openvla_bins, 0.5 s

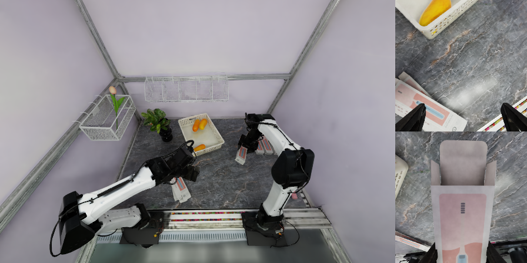R 274 116 742, -17 70 69, 87 44 -23, 47. L -39 204 649, 37 26 89, 89 19 -42, 88. Camera 791, 0 -64 -77

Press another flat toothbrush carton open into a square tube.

156 113 158 152 120 92 103 111 140 138 104 102 104 253
